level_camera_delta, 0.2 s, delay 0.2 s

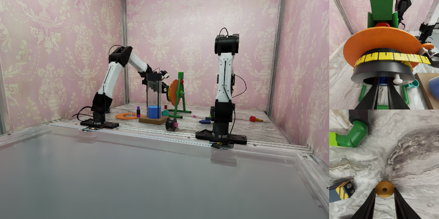R 342 258 1060, 7 98 20, 94 0 -34, 37. L 31 120 1257, 85 36 -39, -42 1 -91, 16. Camera 273, 0 19 98, 100 0 0

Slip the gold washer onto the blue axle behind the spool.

R477442518510500522463 L500499502502500499484
